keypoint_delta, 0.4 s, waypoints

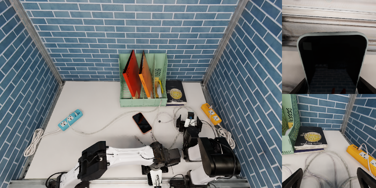R 298 789 467, 25 17 95, 96 -15 -22, 90. L 76 858 198, 0 100 1, -100 0 -9, 74. Camera 905, 1 77 63, 100 -1 0

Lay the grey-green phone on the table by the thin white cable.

L497516501539500506457500490
